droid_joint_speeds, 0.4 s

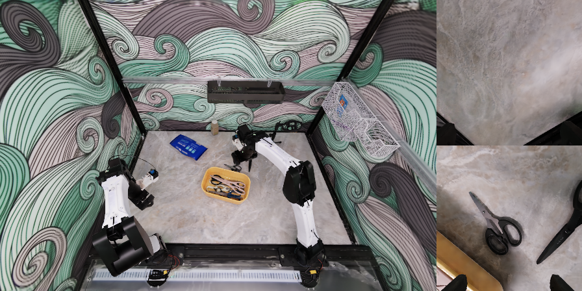R joints 29 127 115 -62 0 3, 434 -62 109, 24 14 -96, 44 -90 -1, 71. L joints 30 74 61 -73 9 66, 202 390 138, 14 -10 -99, -60 -80 -1, 88. Camera -124 65 893, 64 0 -77, 1 -100 1

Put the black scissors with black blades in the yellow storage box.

[-0.17, 0.30, 0.33, -0.02, 0.15, 0.42, 0.06, 0.00, 0.00, 0.00, 0.00, 0.00, 0.00, 0.00]
